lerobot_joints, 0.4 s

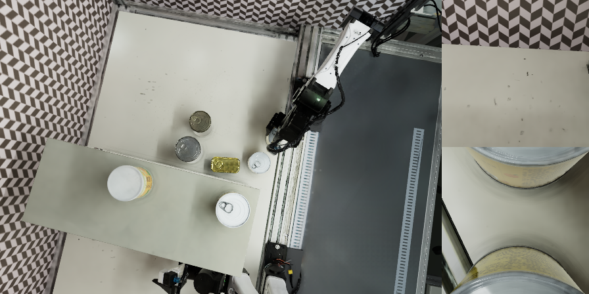R joints 68 36 20 -49 1 2, 65 -156 47, 17 38 -91, 91 -41 0, 74. L joints -2 91 14 68 -6 -1, 379 316 120, 98 9 -16, 9 -100 0, 95. Camera 232 4 1038, 3 -9 -100, -98 -18 -1
{"right_j1.pos": 67.6, "right_j2.pos": 35.8, "right_j3.pos": 20.1, "right_j4.pos": -48.9, "right_j5.pos": 1.1, "right_j6.pos": 1.7, "right_grip.pos": 78, "left_j1.pos": -1.6, "left_j2.pos": 91.1, "left_j3.pos": 14.5, "left_j4.pos": 68.3, "left_j5.pos": -6.1, "left_j6.pos": -0.8, "left_grip.pos": 100}

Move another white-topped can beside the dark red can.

{"right_j1.pos": 64.9, "right_j2.pos": 36.3, "right_j3.pos": 30.4, "right_j4.pos": -58.5, "right_j5.pos": 0.8, "right_j6.pos": 0.8, "right_grip.pos": 35, "left_j1.pos": -1.6, "left_j2.pos": 91.1, "left_j3.pos": 14.5, "left_j4.pos": 68.3, "left_j5.pos": -6.1, "left_j6.pos": -0.8, "left_grip.pos": 100}
